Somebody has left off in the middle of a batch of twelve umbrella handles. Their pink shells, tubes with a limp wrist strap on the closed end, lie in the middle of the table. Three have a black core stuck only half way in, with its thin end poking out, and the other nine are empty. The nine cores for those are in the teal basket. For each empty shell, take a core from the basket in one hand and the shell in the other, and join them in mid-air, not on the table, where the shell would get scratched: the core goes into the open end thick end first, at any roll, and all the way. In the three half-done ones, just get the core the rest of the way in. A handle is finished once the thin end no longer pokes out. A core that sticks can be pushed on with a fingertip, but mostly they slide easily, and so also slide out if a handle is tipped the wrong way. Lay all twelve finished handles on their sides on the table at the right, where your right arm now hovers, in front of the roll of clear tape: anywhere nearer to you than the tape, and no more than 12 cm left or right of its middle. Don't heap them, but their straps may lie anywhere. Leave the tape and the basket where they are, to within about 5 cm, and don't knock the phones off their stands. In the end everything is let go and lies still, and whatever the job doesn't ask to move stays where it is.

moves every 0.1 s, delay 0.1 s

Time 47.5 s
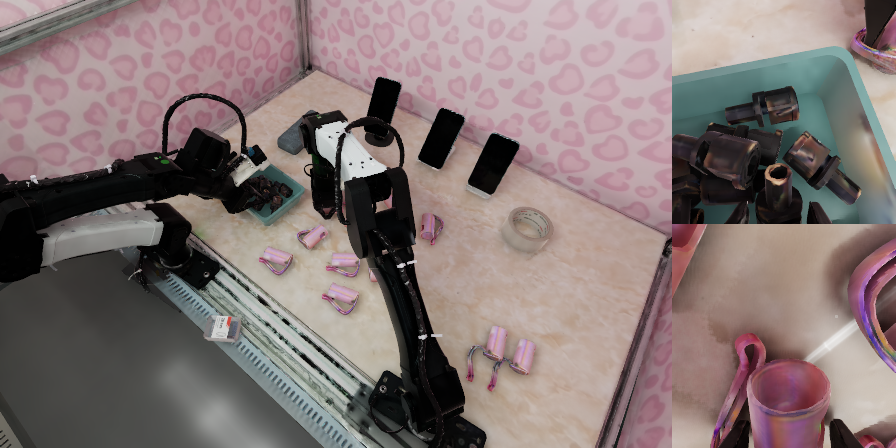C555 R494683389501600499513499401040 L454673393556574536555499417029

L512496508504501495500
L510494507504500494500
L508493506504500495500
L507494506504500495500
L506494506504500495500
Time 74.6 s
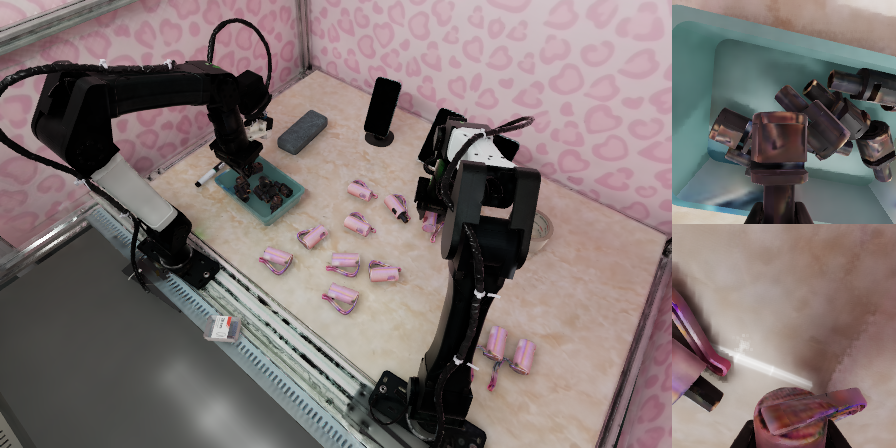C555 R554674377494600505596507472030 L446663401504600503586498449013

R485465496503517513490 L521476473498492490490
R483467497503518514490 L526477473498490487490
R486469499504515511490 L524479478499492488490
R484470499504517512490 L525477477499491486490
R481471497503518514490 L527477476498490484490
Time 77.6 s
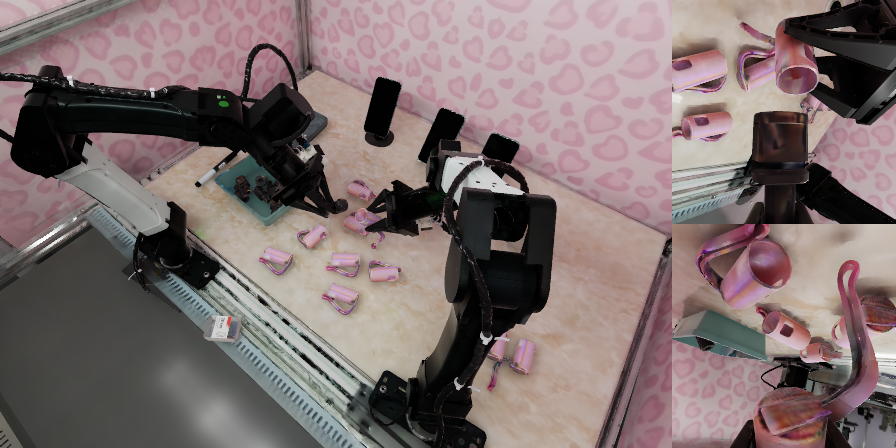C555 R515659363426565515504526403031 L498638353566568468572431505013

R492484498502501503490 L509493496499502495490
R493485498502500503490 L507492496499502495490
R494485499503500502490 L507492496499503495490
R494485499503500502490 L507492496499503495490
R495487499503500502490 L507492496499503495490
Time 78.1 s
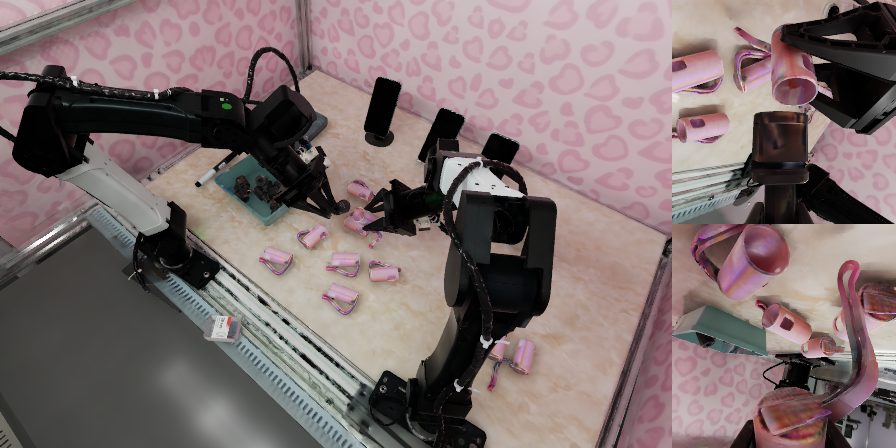C555 R514657363425565515502526403031 L499639353567567467572431505013

R496491499 L506493497500502496490
R498498499 L504494498500501497490
L502496498
L501497498
L501498499
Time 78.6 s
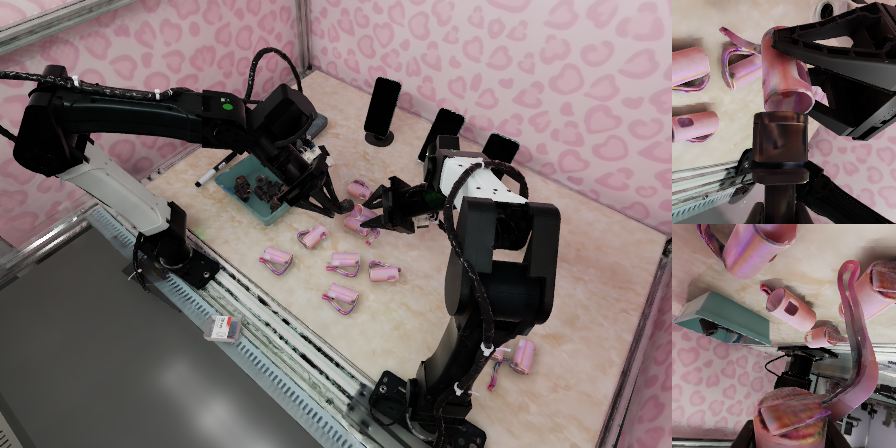C555 R513654362424563517502528404031 L500638352569564466569428505013

hold
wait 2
R496499503500498503490
R491497506501496505490
R490494505501496505490
R491493505501497503490
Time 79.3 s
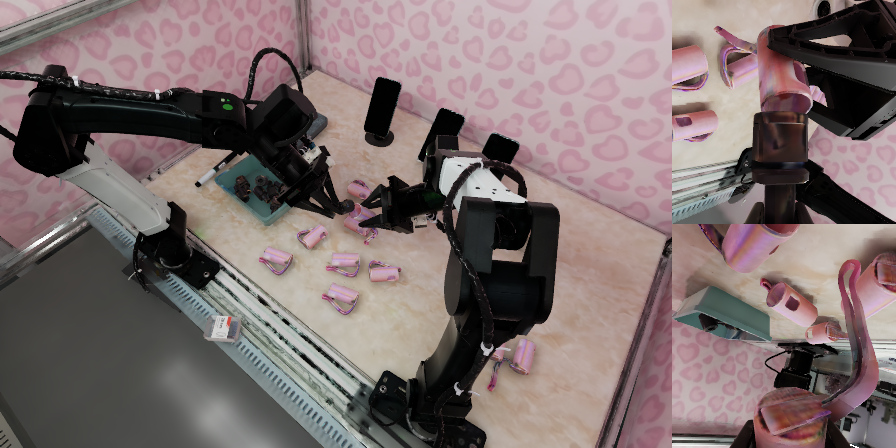C555 R511653362422561516502528404031 L500637352569564466569428505013

R493492504501498502490
R494491504
R495490506
R495488508
R496488509
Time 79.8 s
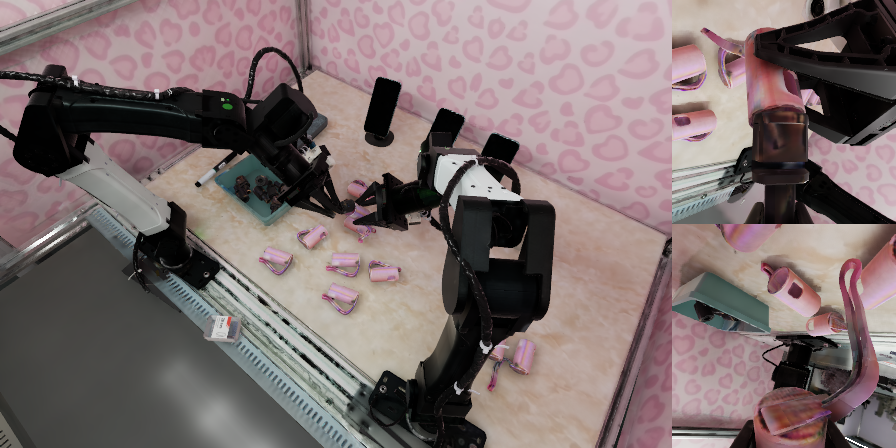C555 R509652363421559515504529404031 L500637352569564465569428505013

R496489509
R496491509502498500490
R495490511505497500490 L499502500
R494489513511492500490 L498503500
R493487514516489499490 L498503499
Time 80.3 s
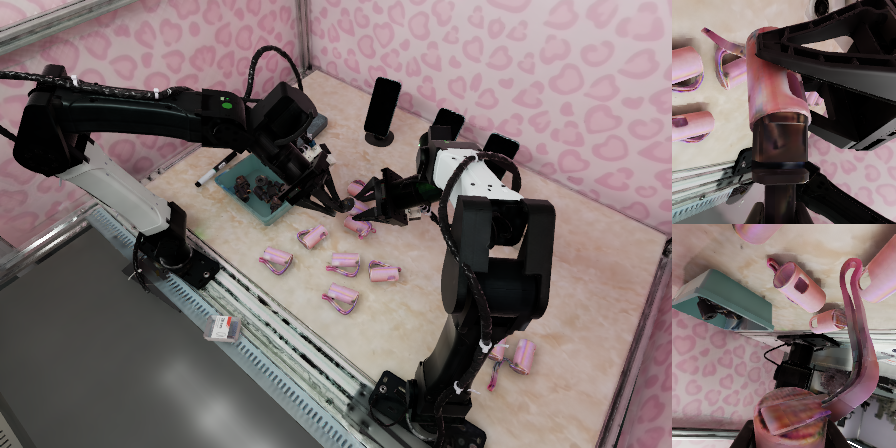C555 R509650364422561515505530405031 L501636352570563466569427504013

R492486513521485499490 L498503499
R491486512525483499490 L498503498
R490486510526482499490 L498503498
R489486507527481499490 L498503498
R489487504527481499490 L498503499
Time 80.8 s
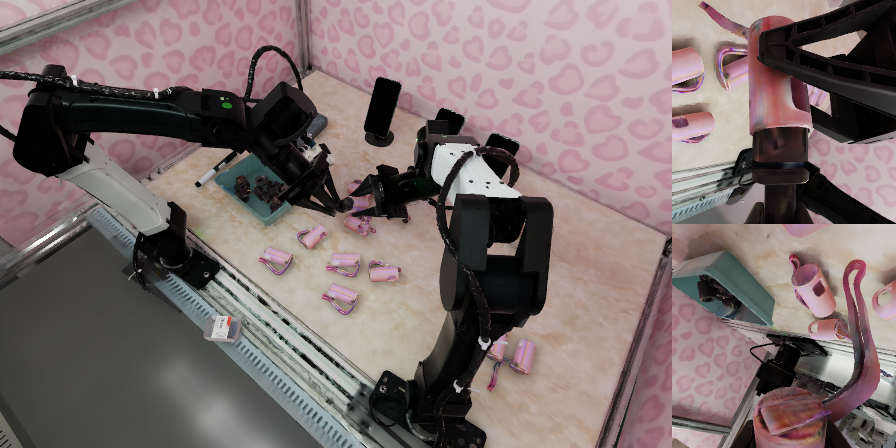C555 R507648365422561515523549416031 L501637352569564466569428505013

R491488501527481498490 L499502499
R493489501522486499490
R495490499518489499490
R495492497515492499490
R495493497512493499490
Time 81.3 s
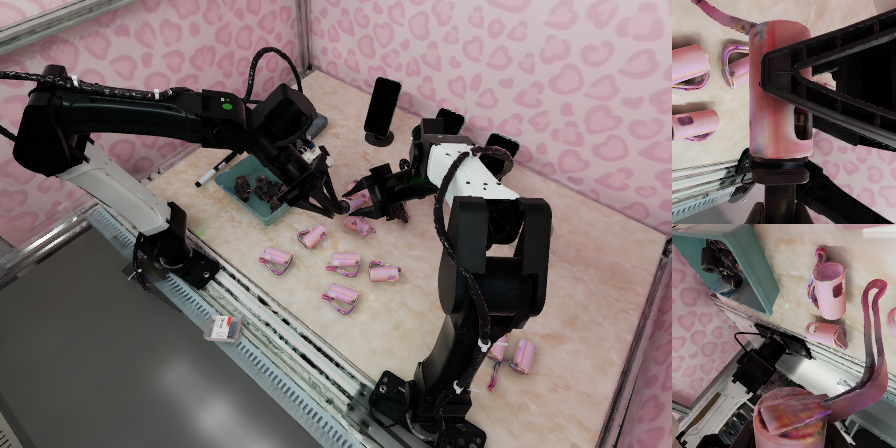C555 R505647365421560514534562429031 L500637352568564466570428505013

R495492499511493500490 L501499501
R495492500511493500490 L501498502
R495492500510494500490 L501498502
R496492500510494500490 L501499501
R496492500509494500490 L501498501
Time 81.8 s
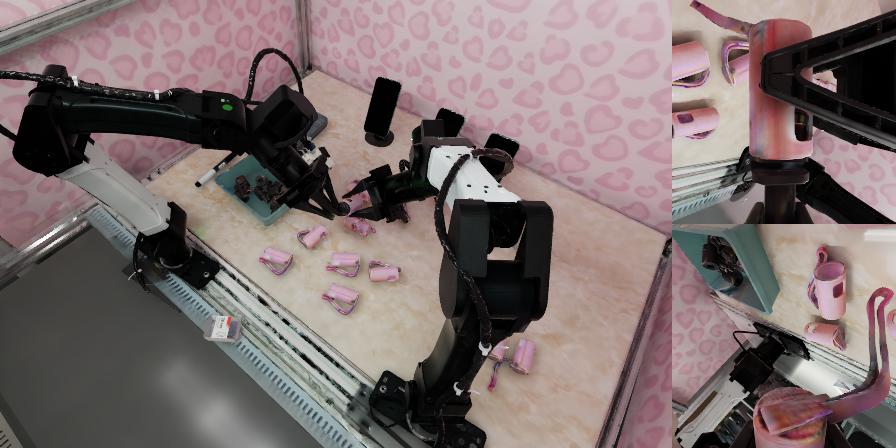C555 R505647364421560515535564431031 L500637351568564465570429504013

R496493500508495500490 L501498501
R496493500507495500490 L501499501
R496495500505496500490 L501499502
R496497499503498500490 L500500502
R497498499 L500500503
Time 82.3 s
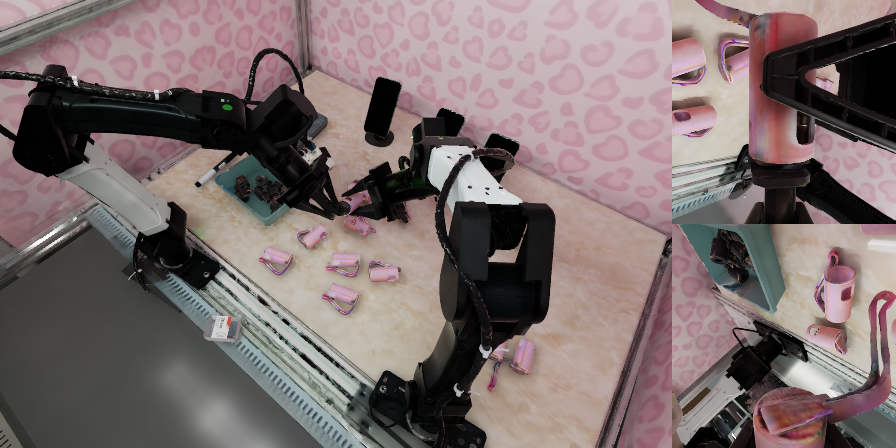C555 R505646365421559517538568438031 L500637351568564464569428504013

R497498499 L500500503
R498499499 L501501503
R498499499 L501501503
R498499499 L501501503501499500514
R498500499 L501501503501499500512
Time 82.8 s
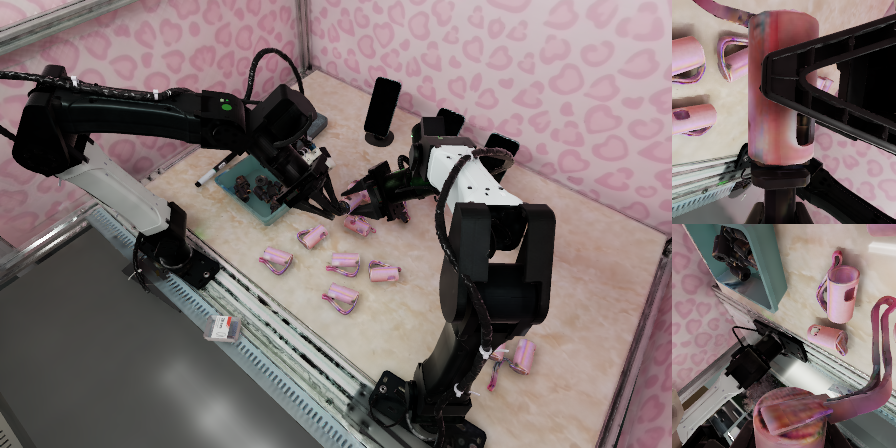C555 R505645365421559517539570440031 L500637350568563463569428504014

L501501503501499500510
R506503502495504500490 L500502502
R511506504494505500490 L499502501
R509507503494505499490 L499502500
R508506504495504499490 L497500494505496501500
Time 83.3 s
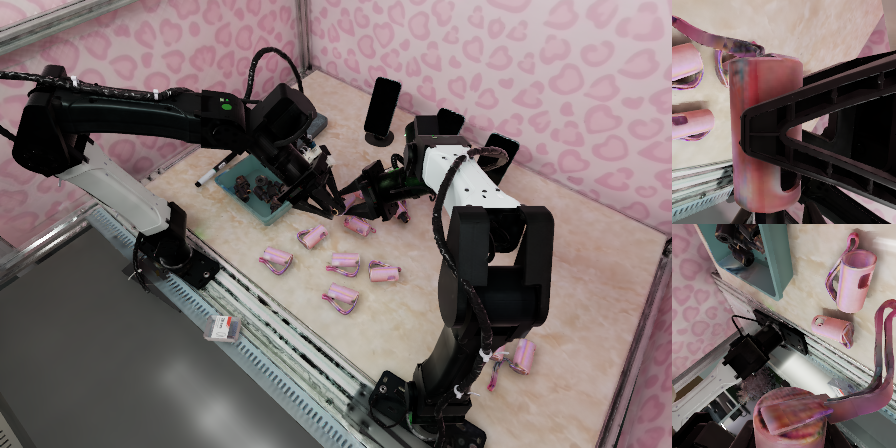C555 R502644363419557515540571443031 L501637352569563465568427504024

R505506503496503499490 L495497490509493501500
R503506503497502499490 L494495487510490501500
R502505503 L494494492507491500500
R501504503 L494496499508488501500
R501502502 L494499500509486501500
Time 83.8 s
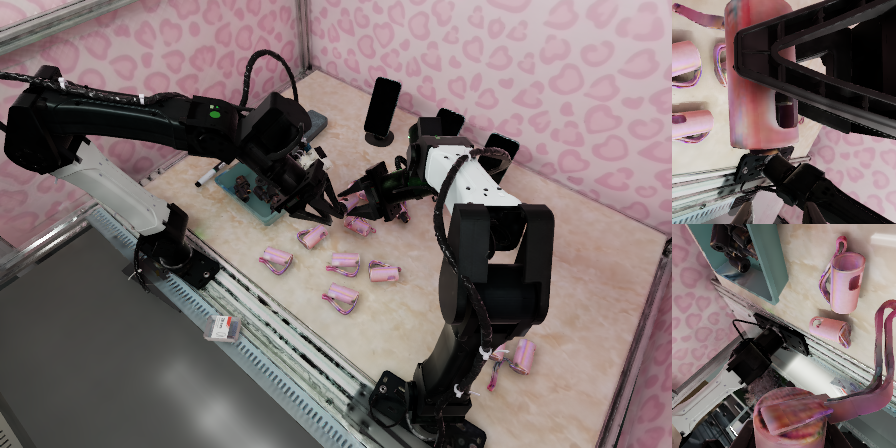C555 R503645364420558515538569438031 L500635348572565476568426501024

R501500502 L493499497509487502500
L492497497509486501500
L492498501510485502500
L492496501510485501500
L494495504507488501500
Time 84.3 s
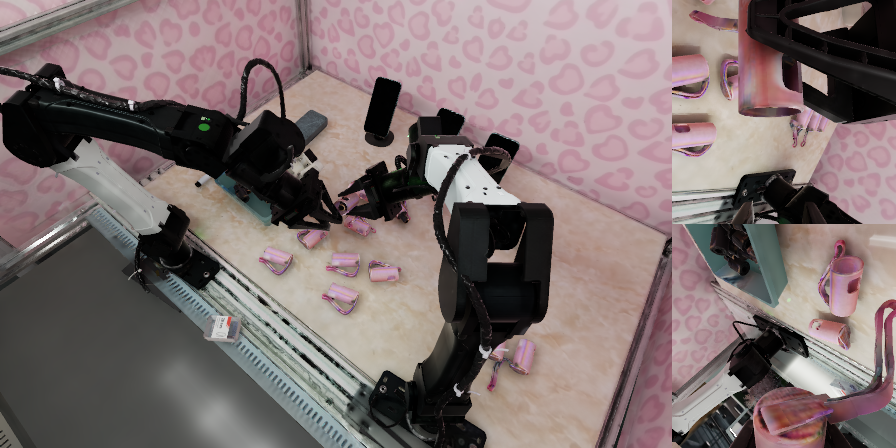C555 R503645364420558515539569438031 L499635344573568492568427500024

L496493507504491500500
L497493507502494500500
L498493503501496500500
L498493501
L498493500
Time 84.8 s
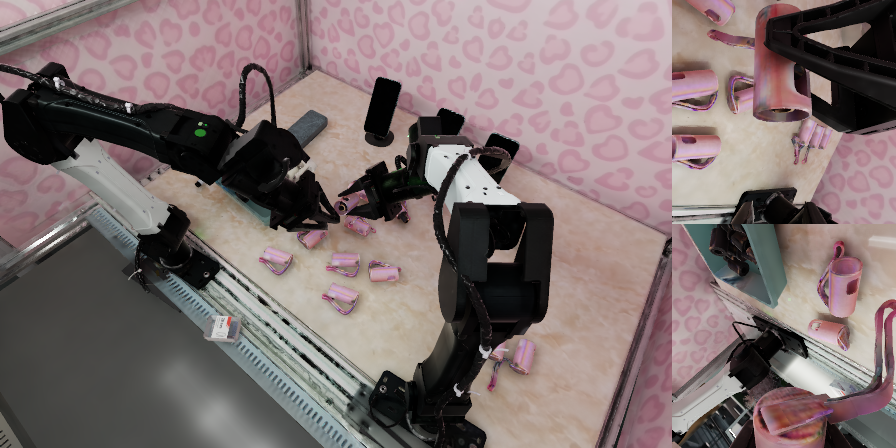C555 R503645364420559515539568438031 L498636346573569501569427502024

L498494499
L498498499
L498500499
hold
hold
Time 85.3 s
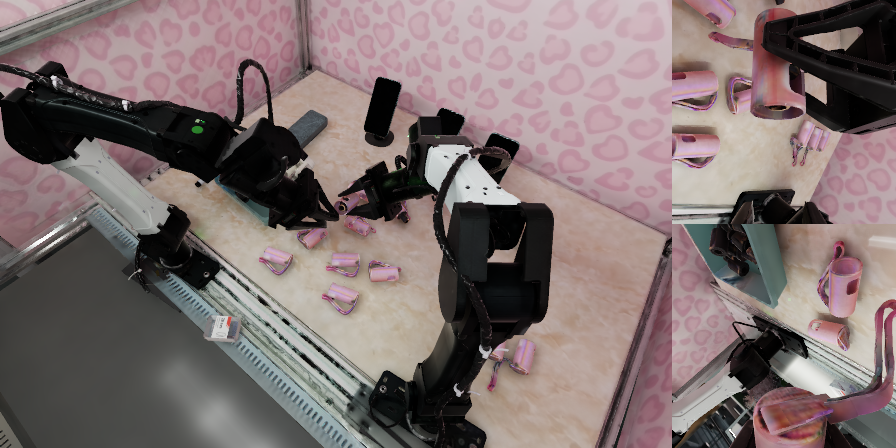C555 R503645364420559515539568438031 L498634346572569503569428503024

hold
L500498500
hold
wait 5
R506497500 L493493496500500499505
R513494500 L486486493500500499505
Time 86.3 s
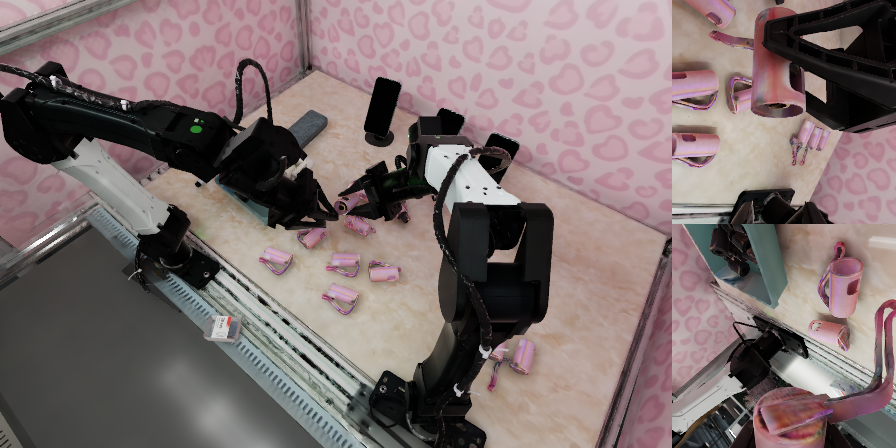C555 R503645364420559515539569438031 L497634346572569503569427503025

R527493498502501498490 L478481493501500501500
R538495495503501496490 L474481497501498503500
R538498491502501495490 L475488501502497505500
R539501488501500493490 L474501510503495509500
R539503486501499491490 L473510518504495512500
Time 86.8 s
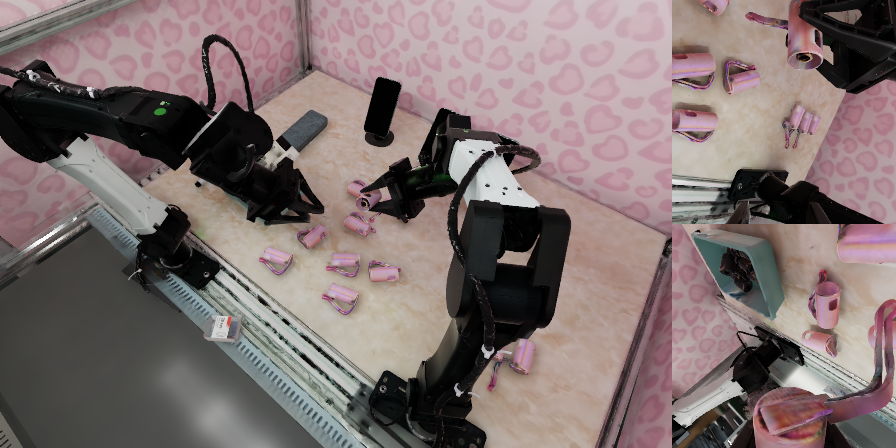C555 R516643365423561521538570439031 L490625342574567501567426502028

R540505484501499490490 L473514523505494513500
R542507483498499491490 L475516527505495513500
R542508482496499491490 L478517529505495513500
R541508483495499492490 L481519529505496514500
R541511481493498492490 L482520526503498515500
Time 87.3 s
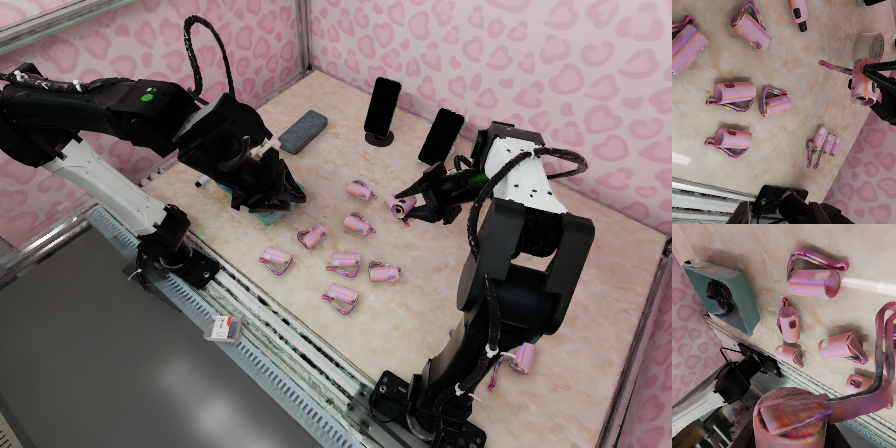C555 R533644362431568525544566440031 L482627351565575510575434504028

R541511480491497492490 L483520524502499515500
R540511480490497492490 L484520522501499515500
R540510479491496490490 L484521520500500515500
R539510477492495489490 L484521519499500516500
R539509477492495489490 L484520519499500516500
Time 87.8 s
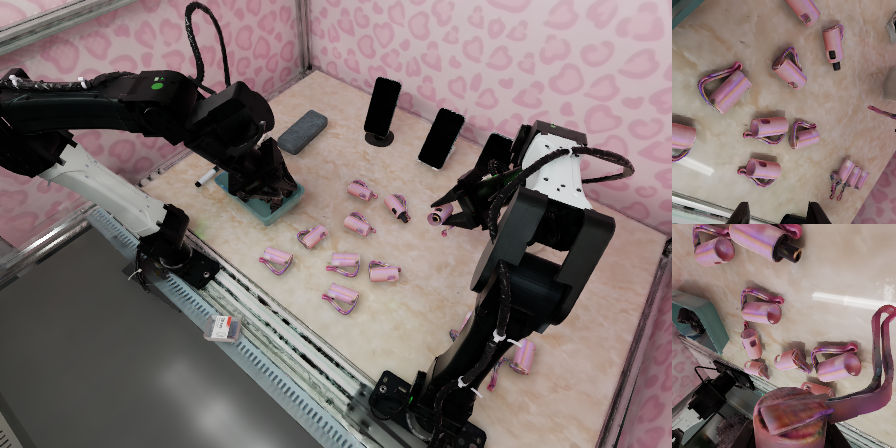C555 R551647359440577522551557436031 L477632362553583516583445508028

R540509478493494487490 L484520518498500516500
R541510479494494486490 L483520519497500516500
R537510479494493486490 L484520518496500515500
R538510480494493486490 L484519518495500515500
R540510480493493485490 L484519517494501515500
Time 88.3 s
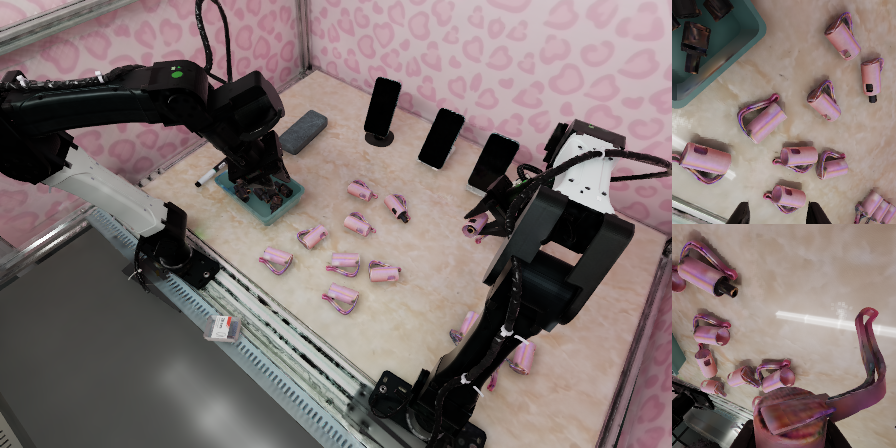C555 R568650355455587518563546437031 L472637371539590517590458514028

R539510481493493486490 L484518516493501514500
R540510480492493487490 L483519516492501513500
R541510481491493487490 L483519516491501513500
R540510481491493488490 L483518516491500513500
R541510480491493489490 L484518516490500512500
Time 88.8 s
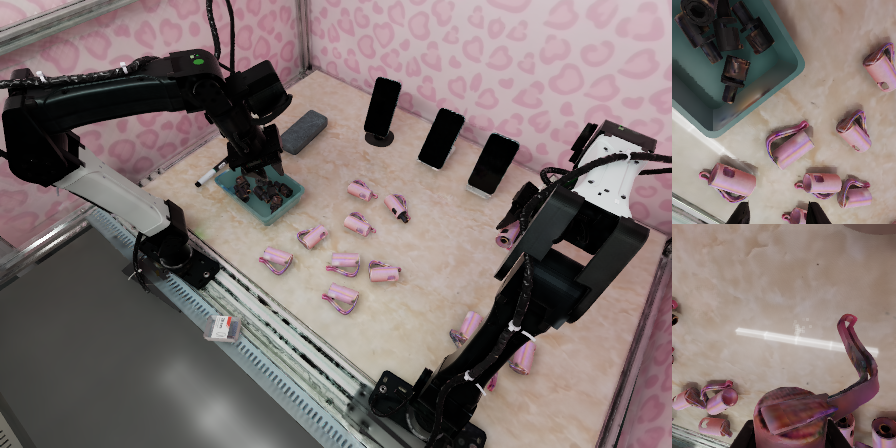C555 R587653351473596512575528440031 L467642382525596512594473522028

R541510479491493489490 L483519516489500511500
R541510480491493489490 L483518516489500511500
R540513480490493491490 L483519517488500510500
R541516482489493492490 L483519517487500509500
R540519483488494493490 L482519516487500508500
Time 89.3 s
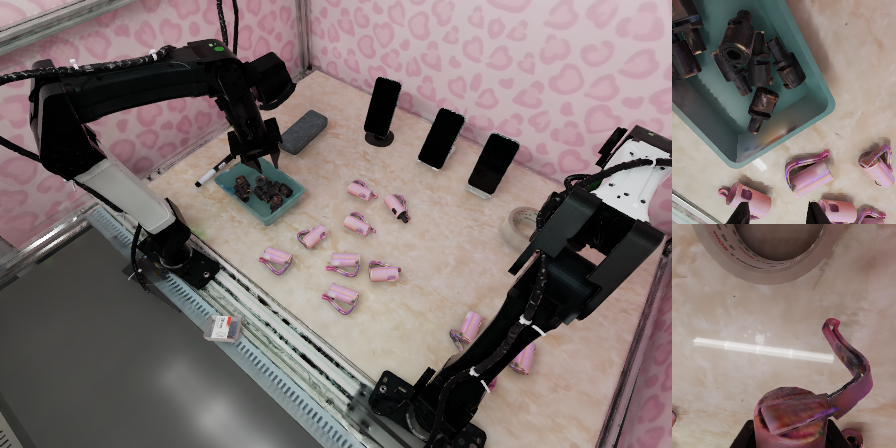C555 R604656346487599504581513443031 L462648392515599504594485529028

R531529483488494494490 L483520515487500508500
R522536484489494495490 L483521515487500507500
R515537487490495496490 L485521513487500506500
R509538490495497496490 L487526508487499505500
R505536491499498496490 L490528502488500504500
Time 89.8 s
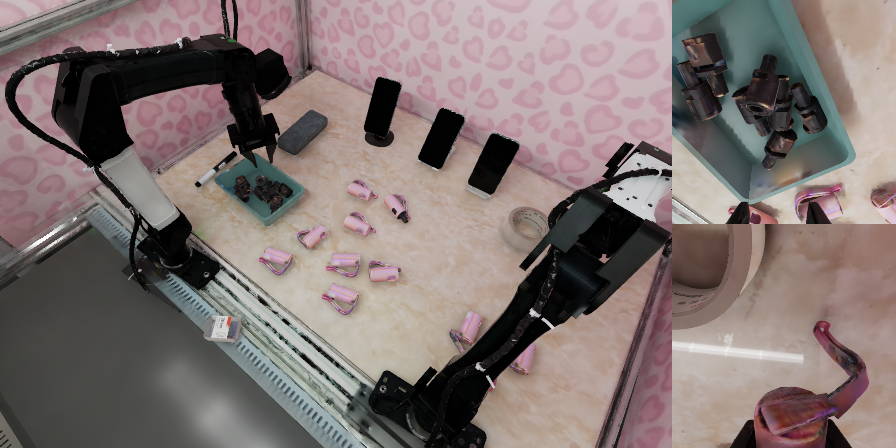C555 R613666344493600496584504447031 L458654401509599495594493534028

R502531492501499496490 L493529499489500503500
R504516496503499495490 L493526496490500503500
R507506500505500493490 L493520493491500503500
R506501500506500493490 L494514492492500502500
R503501498505500494490 L494511491493500502500
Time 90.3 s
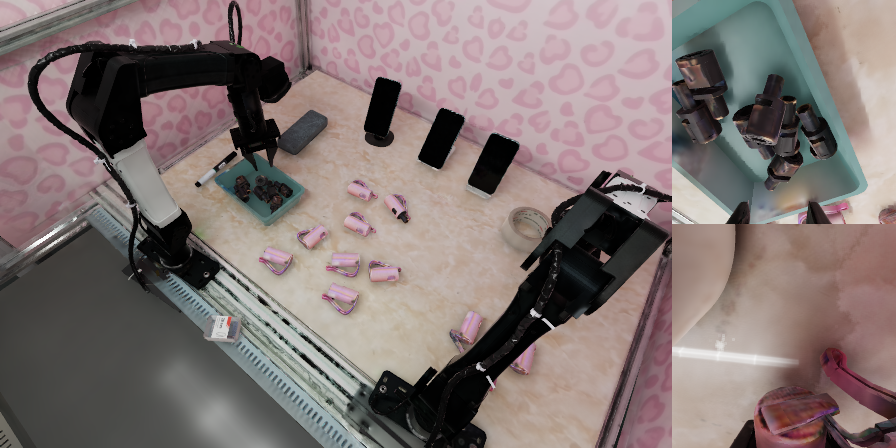C555 R613679343495600497585502448031 L457659404508599490594496535028

R502500497504500496490 L493511491493499503500
R502500497503500496490 L493511490493499503500
R501500496503500497490 L493511490493499503500
R500501496503500497490 L493510491494500503500
R499500496503500497490 L495506494495500502500
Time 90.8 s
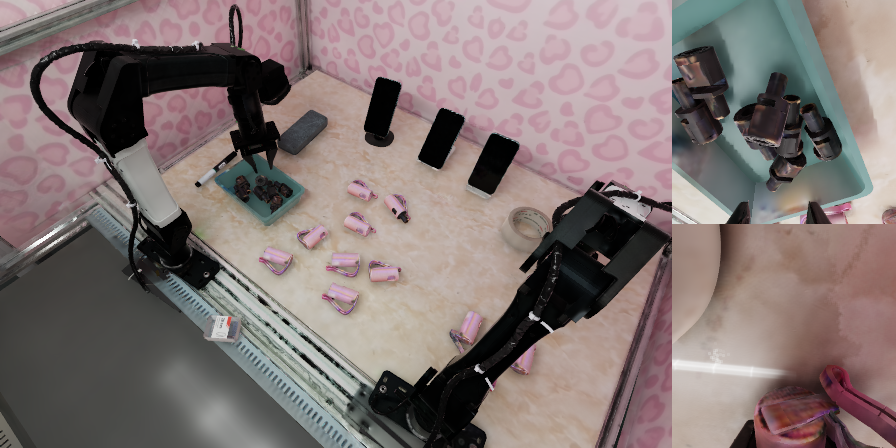C555 R614682343500600500585501448031 L456661403507599487594498535028

R499499496503500498490 L497502496
R499499496 L498500497
R499499496 L499499498
R499499496 L499499498
R498499496
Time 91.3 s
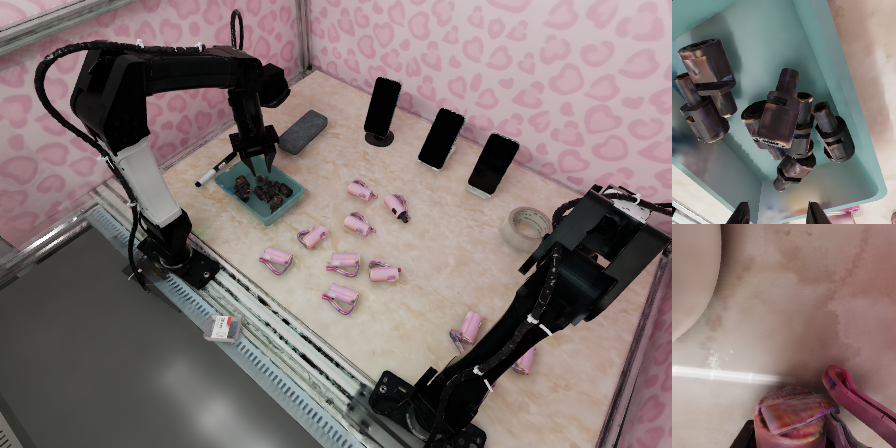C555 R614682343501600503585500448031 L455662401506598484594500535028

R498499496
R498499496
R498498496
R498498496
R498498497
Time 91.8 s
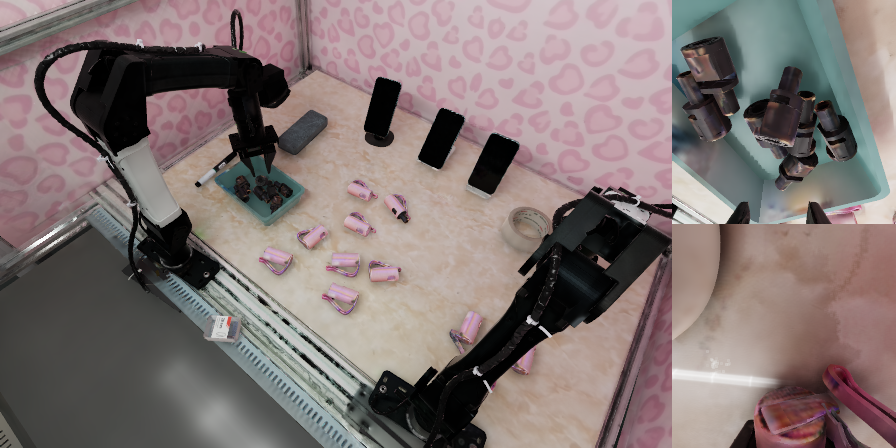C555 R614682342502600505585501448031 L455662401506598483594501535028

R498498497
R498499498
R499499499
hold
hold
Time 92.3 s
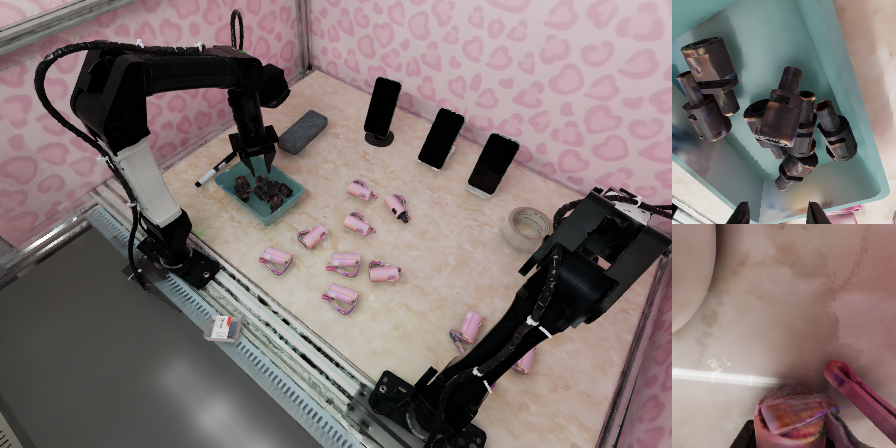C555 R614682342502600504585501448031 L455662401506598483594501535028

hold
hold
hold
hold
hold
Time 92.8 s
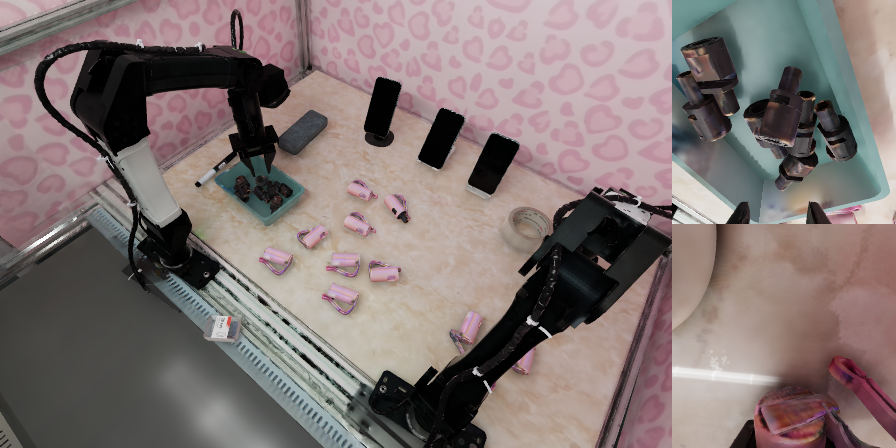C555 R614682342501600504585501448031 L455662401506598483594501535028

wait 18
R500497500500500500514
R500494500500500500509
R498476500500500500508
R496459500
R478452502499501500500
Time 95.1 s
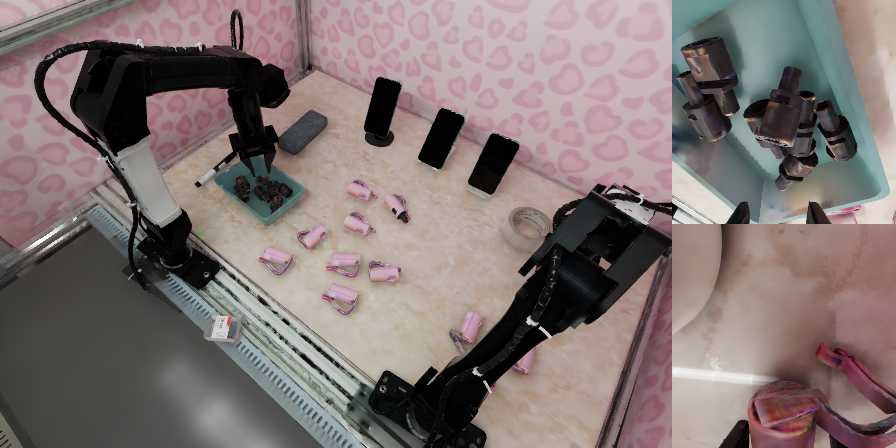C555 R615679342502600504585501448040 L455662401506598483594501535028

R460455503499502501500
R445476503497503504500
R441495502496504505500
R444511498495506506500
R463515495495506506500
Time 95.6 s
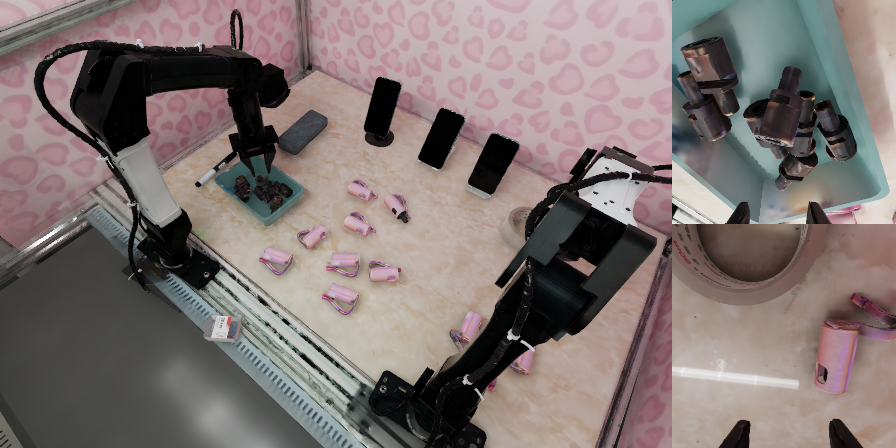C555 R601662346505600507586500449040 L455662401506598483594500535028

R466511499497506504500
R464508502498507502500
R455508503498506502500
R465507504498505502500
R468508504499506502500
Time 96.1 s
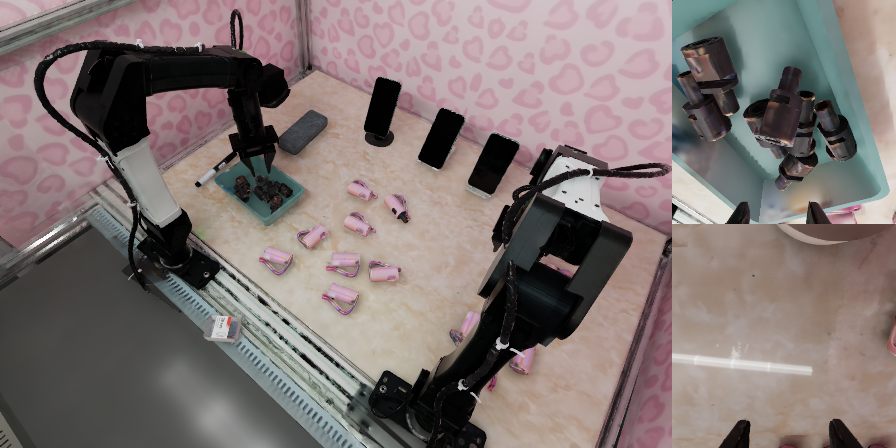C555 R583663348501600504585501448040 L455662401506598483594500535028

R466510502498507502500
R457510502498507502500
R466508503498505502500
R467508503499506501500
R466509502498508501500
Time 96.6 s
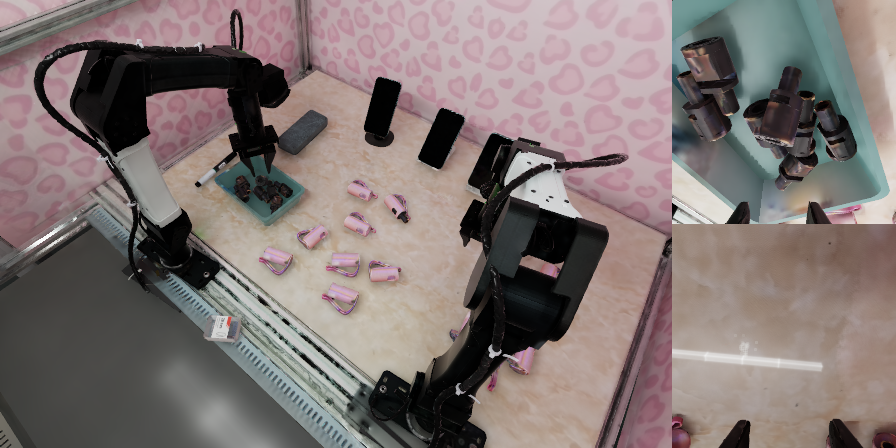C555 R572664350500600504584502446040 L455662401506598483594500535028

R458510501498508502500
R467509501498506501500
R468509501498507501500
R467509501497508501500
R459510502497508501500
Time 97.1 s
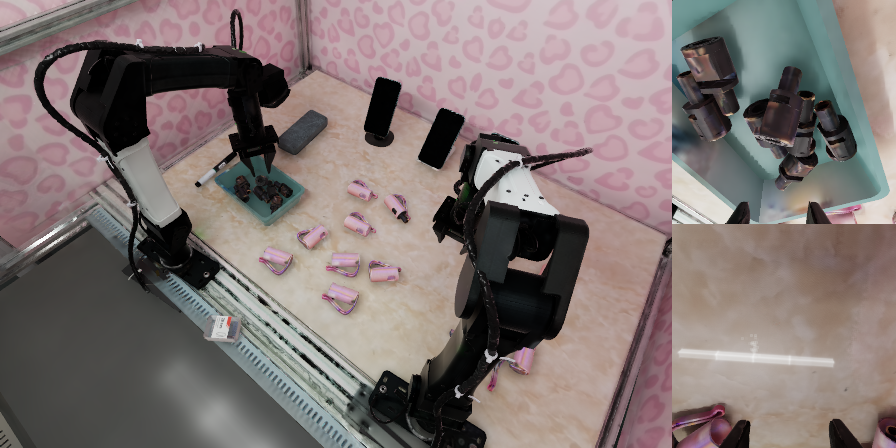C555 R559664352500600504582502443040 L455662401506598483594500535028

R468509500497506501500
R469510499497507500500
R467510500497508500500
R460511501496508500500
R469511500496505500500
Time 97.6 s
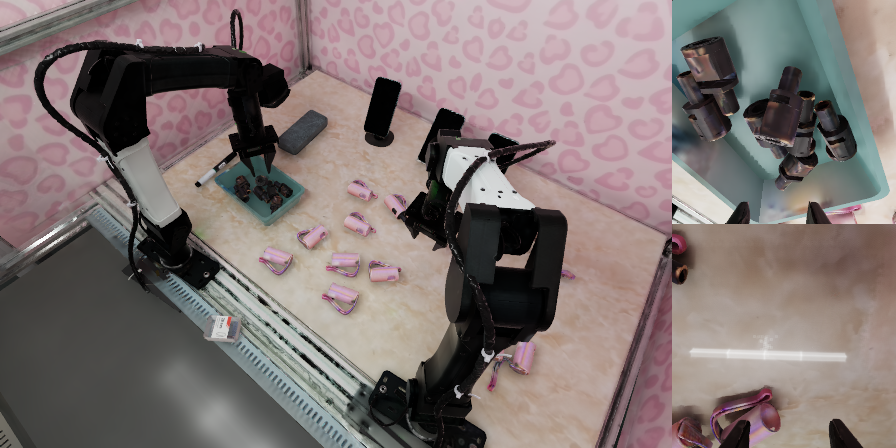C555 R542664354499600504580503441040 L455662401506598483594500535028

R471511502496507500500
R469511504496508500500
R461512506496508499500
R454513505495506499500
R455514505495507499500
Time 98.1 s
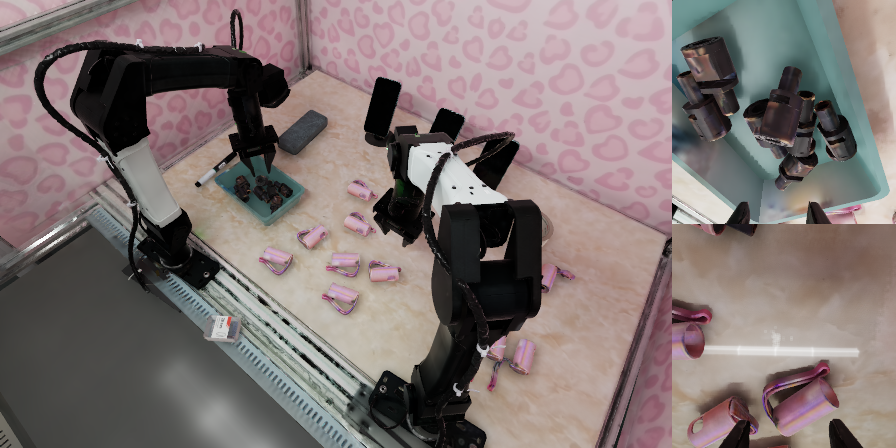C555 R529664356498600505579504439040 L455662401506598483594500535028

R459514505495508499500
R474514502495508498500
R473514501495507498500
R470514501495507498500
R460514503495506497500
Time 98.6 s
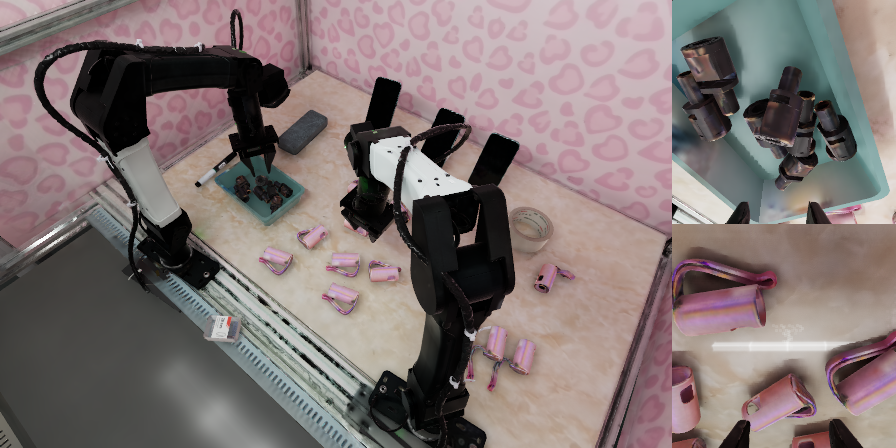C555 R514664359498600504577505436040 L455662401506598483594500535028

R471515501495505497500
R472515500494506497500
R472515500494507496500
R467515503495507496500
R472517499495505496500
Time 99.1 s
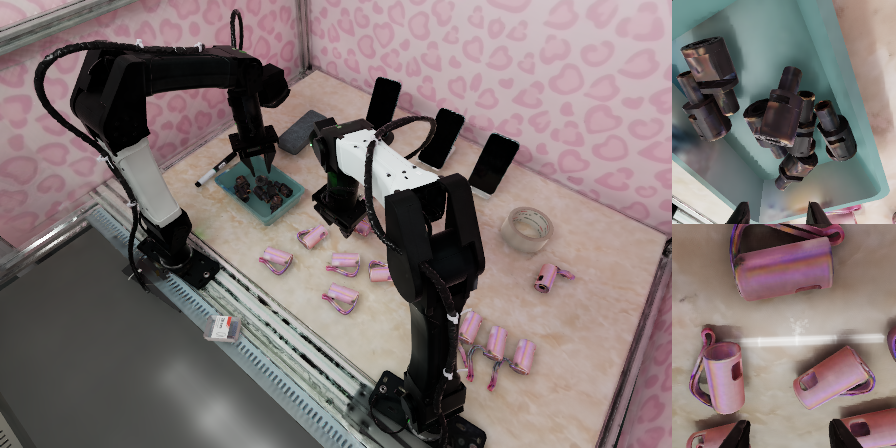C555 R500664362497600504575505434040 L455662401506598483594500535028

R478517497494505496500
R484517498494505496500
R484516500495505496500
R485517497495503496500
R487517495495503495500
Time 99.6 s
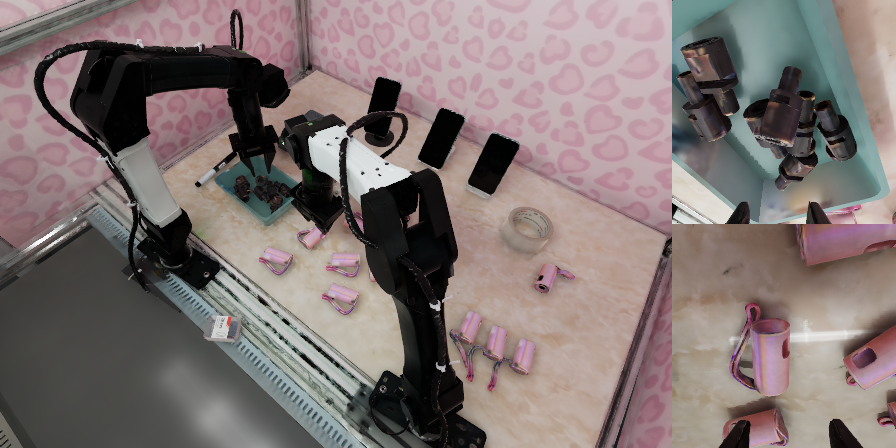C555 R489664364497600504573505432040 L455662401506598483594500535028

R491517496495503495500
R493517497495503495500
R494518497495503495500
R494518497495503495500
R494519496495502495500
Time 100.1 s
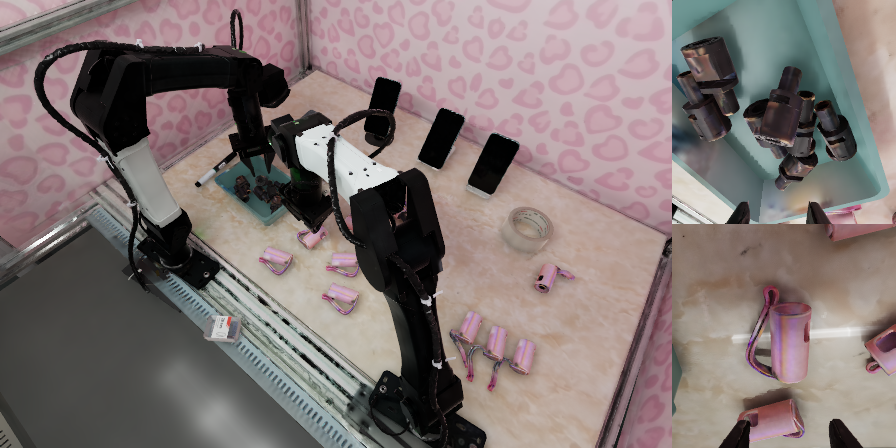C555 R484664365497600504573505431040 L455662401506598483594500535028

R497519496495502495500
R500518496495502495500
R502518496495502495500
R502518496496502496500
R502518496496502496500
